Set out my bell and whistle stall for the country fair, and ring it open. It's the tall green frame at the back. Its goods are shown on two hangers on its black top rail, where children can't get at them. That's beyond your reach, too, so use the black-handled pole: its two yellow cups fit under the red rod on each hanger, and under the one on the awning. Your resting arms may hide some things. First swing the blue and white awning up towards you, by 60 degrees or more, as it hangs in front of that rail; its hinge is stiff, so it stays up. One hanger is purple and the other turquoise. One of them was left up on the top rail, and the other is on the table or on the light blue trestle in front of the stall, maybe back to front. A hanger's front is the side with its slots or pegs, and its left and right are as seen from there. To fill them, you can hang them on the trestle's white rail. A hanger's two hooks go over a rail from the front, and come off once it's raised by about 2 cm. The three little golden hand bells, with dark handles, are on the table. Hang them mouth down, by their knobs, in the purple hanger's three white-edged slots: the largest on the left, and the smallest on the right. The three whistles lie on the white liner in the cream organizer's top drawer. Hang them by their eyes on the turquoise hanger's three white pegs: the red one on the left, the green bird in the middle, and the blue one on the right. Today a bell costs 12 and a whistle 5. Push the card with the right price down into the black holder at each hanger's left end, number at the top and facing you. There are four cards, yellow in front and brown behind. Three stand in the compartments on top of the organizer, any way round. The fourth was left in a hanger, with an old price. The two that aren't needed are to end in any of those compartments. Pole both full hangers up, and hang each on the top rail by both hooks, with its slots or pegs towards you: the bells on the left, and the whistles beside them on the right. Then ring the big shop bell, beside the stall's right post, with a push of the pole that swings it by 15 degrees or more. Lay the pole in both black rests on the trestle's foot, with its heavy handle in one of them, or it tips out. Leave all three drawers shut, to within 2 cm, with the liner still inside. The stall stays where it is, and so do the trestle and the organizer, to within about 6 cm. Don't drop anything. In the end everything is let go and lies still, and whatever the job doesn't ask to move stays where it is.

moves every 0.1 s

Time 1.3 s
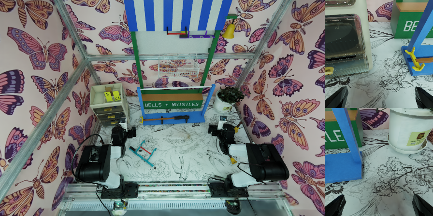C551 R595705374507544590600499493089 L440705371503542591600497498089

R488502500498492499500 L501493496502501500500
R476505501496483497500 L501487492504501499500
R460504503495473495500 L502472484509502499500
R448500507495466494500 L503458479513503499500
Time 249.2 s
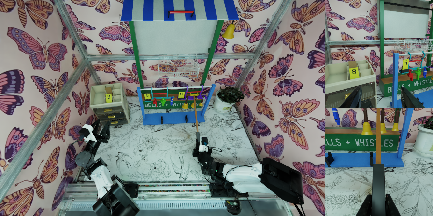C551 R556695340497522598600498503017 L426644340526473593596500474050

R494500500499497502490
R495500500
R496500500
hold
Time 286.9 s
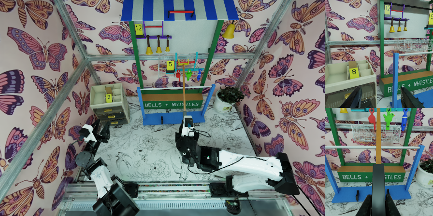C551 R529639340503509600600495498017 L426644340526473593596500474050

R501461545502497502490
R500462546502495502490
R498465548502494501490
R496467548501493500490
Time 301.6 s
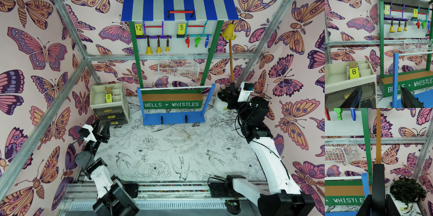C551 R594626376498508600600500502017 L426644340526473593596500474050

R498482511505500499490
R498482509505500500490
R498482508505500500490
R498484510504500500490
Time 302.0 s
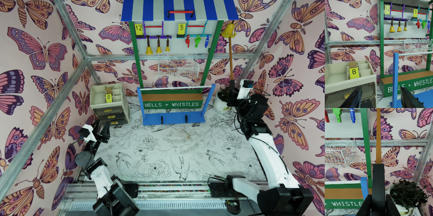C551 R594624379498506600600500502017 L426644340526473593596500474050

R498487508
R497489508
R497490508
R497490510
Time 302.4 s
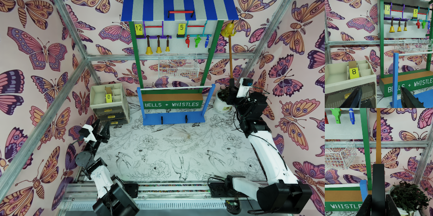C551 R594624382498506600600500502017 L426644340526473593596500474050

R497490507
R497490504
R497490502
R497490501
R497490501
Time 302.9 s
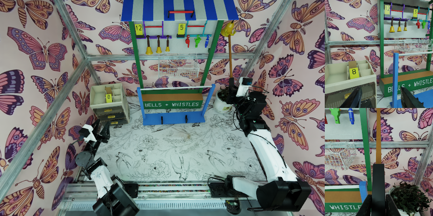C551 R594624383498506600600499502017 L426644340526473593596500474050

R497490502
R497491501
R498495501
hold
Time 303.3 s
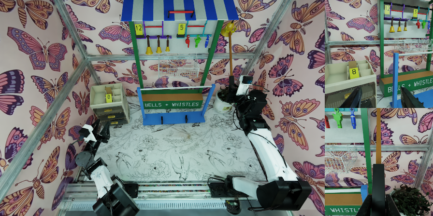C551 R593621383498504600600499502017 L426644340526473593596500474050

hold
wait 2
R501504490498501500490
R502507480497501500490
R502507466496501500490
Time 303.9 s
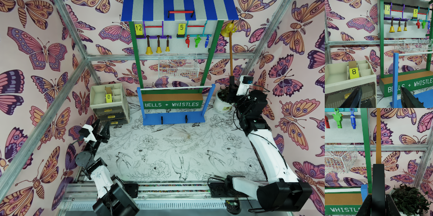C551 R593620381499504600600499501017 L426644340526473593596500474050

R502509454497500500490
R499514454495498500490
R497519459494497500490
R489528467490492500490
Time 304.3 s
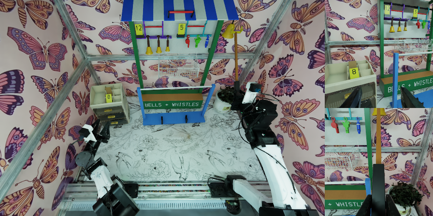C551 R592617366498501600600499502017 L426644340526473593596500474050

R482536471487489499490
R476539469486484499490
R473539465486482498490
R471538463486479497490
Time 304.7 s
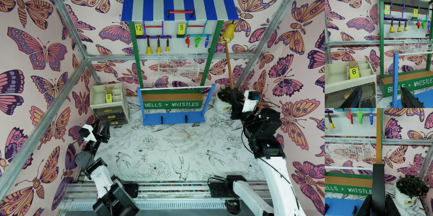C551 R588621358488507599599499512017 L426644340526473593596500474050

R470538463486478497490
R472539467486478496490
R474541470486478496490
R477541473486477496490
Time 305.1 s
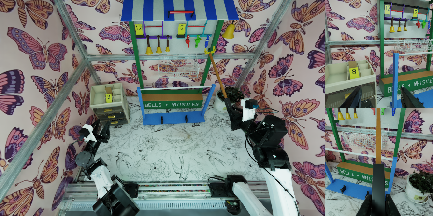C551 R580626346468515593594496533017 L426644340526473593596500474050

R478539474487477496490
R478539478487477495490
R477538479488476495490
R478536483489477495490
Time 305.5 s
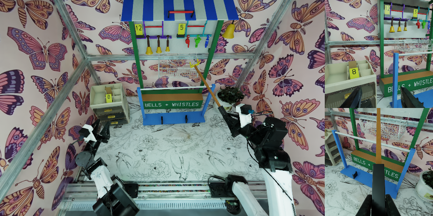C551 R575633341452525584586493551017 L426644340526473593596500474050

R480535487490477495490
R480535491490477495490
R480533493491477495490
R479532496493477495490
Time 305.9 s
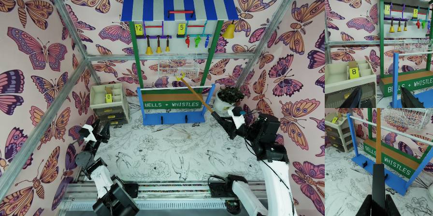C551 R571642341440535572574492566017 L426644340526473593596500474050

R478530498494477495490
R477529501495476495490
R475529504495476495490
R474530507496476495490
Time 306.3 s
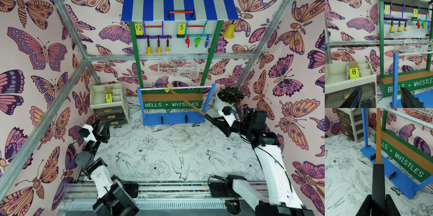C551 R567650345431543559561491578017 L426644340526473593596500474050

R473532509496477496490
R472531510496477496490
R473529512497478497490
R473528514497480497490
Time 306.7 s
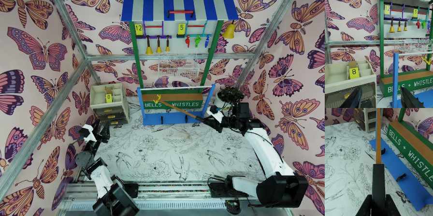C551 R559661352425551541543492590017 L426644340526473593596500474050

R473528514498481498490
R473528514498482498490
R474528515498483498490
R474529515497484498490
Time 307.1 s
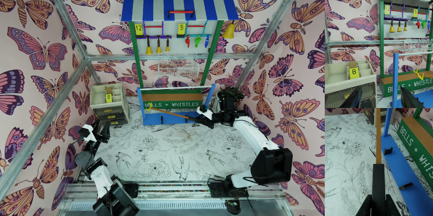C551 R550672361422556526525491596017 L426644340526473593596500474050

R475530516497485498490
R475531515497485498490
R476532515496486498490
R477531512496487498490
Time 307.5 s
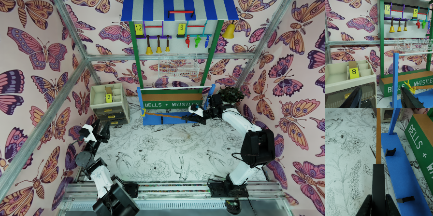C551 R543681369421559516513490599017 L426644340526473593596500474050

R479530510495488498490
R481529507494489498490
R481528506494490498490
R482529503492491498490
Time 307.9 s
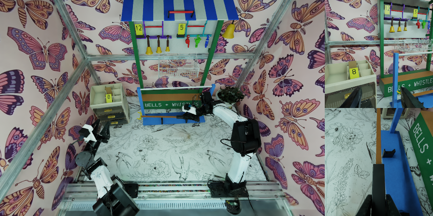C551 R535690379422562509501486599017 L426644340526473593596500474050

R482530501491491498490
R485530502490491498490
R489529503490492498490
R498528508490495499490
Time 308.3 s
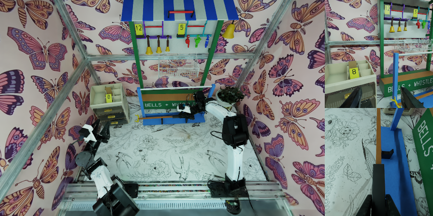C551 R529697386424564504493486599017 L426644340526473593596500474050

R505527512490497500490
R508524511490499500490
R508521508490499501490
R510515498489500501490
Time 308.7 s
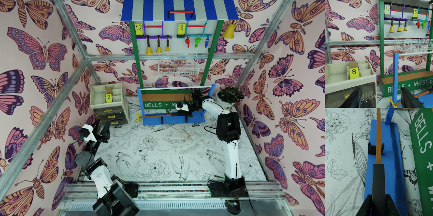C551 R528703394424565504491485598017 L426644340526473593596500474050

R508510490489500501490
R507508484488499501490
R505507483489499501490
R505507484489499501490
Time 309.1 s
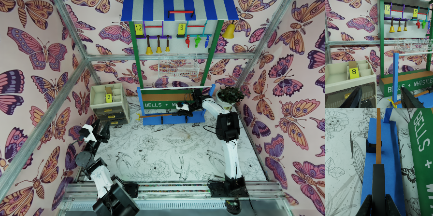C551 R529703396424565503491485598017 L426644340526473593596500474050

R505508484489500501490
R505508485490500502490
R504506488491500502490
R502505490493500502490
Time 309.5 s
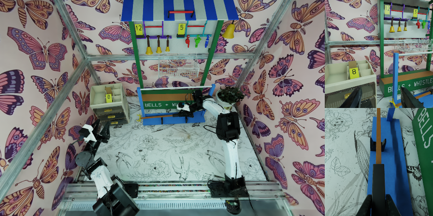C551 R531705393424565500492491599017 L426644340526473593596500474050

R499504492495499501490
R498502495
R498501497
hold
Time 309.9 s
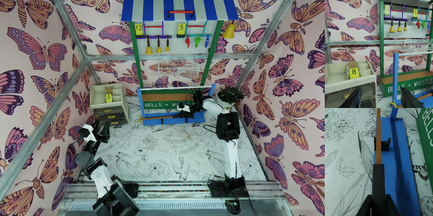C551 R531705392424564497492495600017 L426644340526473593596500474050

hold
hold
R503505504
R506509507501501500490
R506510507
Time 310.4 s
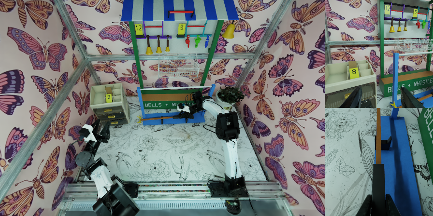C551 R531707392424565496491496600017 L426644340526473593596500474050

R506509508
R506507508503501500490
R505508507
R504507506
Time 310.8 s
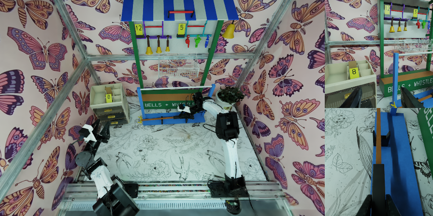C551 R532709392424565497492495600017 L426644340526473593596500474050

R503509504501501500490
R503509503
R503510503
R503508503
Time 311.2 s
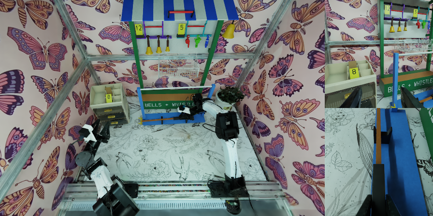C551 R533712392424565496491495600017 L426644340526473593596500474050

R503505504
R503502504
R503501504
R503501504
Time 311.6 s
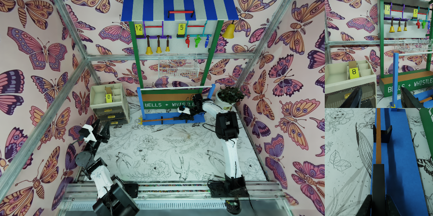C551 R533713392424564497492495600017 L426644340526473593596500474050

R502501503
R502501502
hold
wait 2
R500501501499500500516
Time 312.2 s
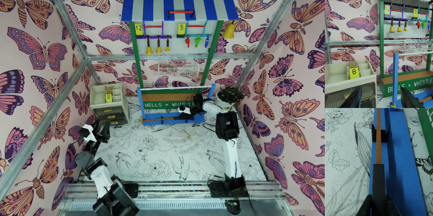C551 R533713393423564498492494600017 L426644340526473593596500474050

R500501501500500500516
R500501501500500500514
hold
hold
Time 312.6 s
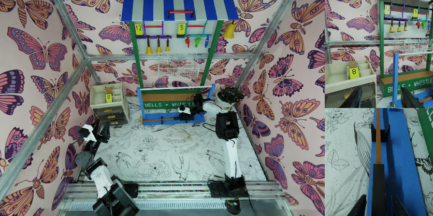C551 R533713393423564498492494600032 L426644340526473593596500474050

hold
R498493498498500499500
R496487495497500499500
R494476497
R491470497499500499500
R491464494502501500500
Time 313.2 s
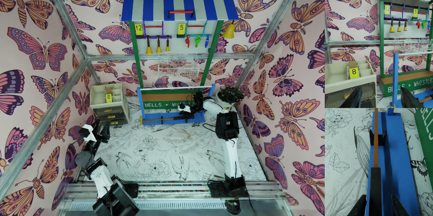C551 R533709394423564498493494600032 L426644340526473593596500474050

R490462488503501500500
R492462469502500500500
R494460457
R501463447503498499500
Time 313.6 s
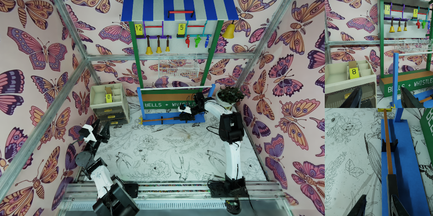C551 R532704386423564496493497600032 L426644340526473593596500474050

R505466445503498500500
R517471449504498500500
R528475452504499500500
R534477461504499500500
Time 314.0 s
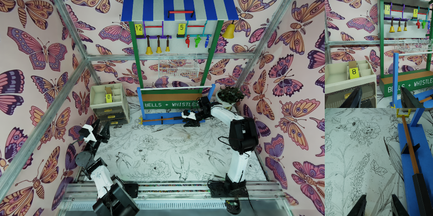C551 R538696368424564495492497600032 L426644340526473593596500474050

R538479467504500500500
R530483474
R520487476502499500500
R509490482
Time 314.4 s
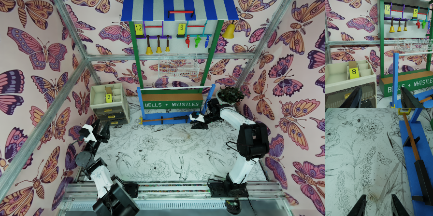C551 R547693362424565498494495600032 L426644340526473593596500474050

R503492486
R501491490
R500491492
R500491492
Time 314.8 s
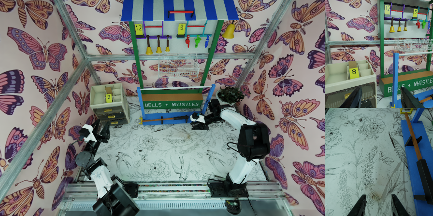C551 R548693361424565498493495600032 L426644340526473593596500474050

R500491492
R500492493
R500495496
R500499498
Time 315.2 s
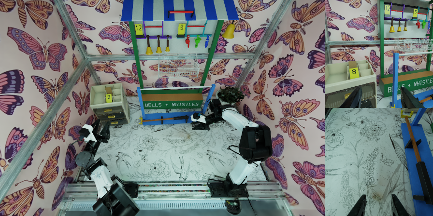C551 R548690360423564498492494600032 L426644340526473593596500474050

hold
hold
hold
hold
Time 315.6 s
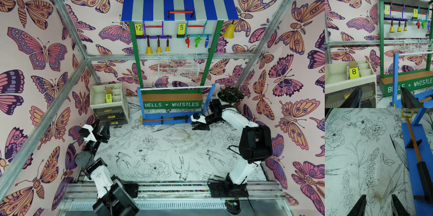C551 R548690359423564498492494600032 L426644340526473593596500474050

hold
hold
hold
hold
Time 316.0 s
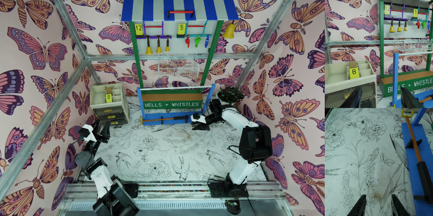C551 R548690359423564498492494600032 L426644340526473593596500474050

hold
hold
hold
hold
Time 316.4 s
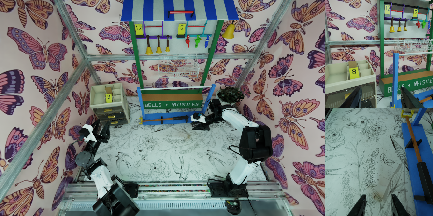C551 R548690359423564498492494600032 L426644340526473593596500474050

done
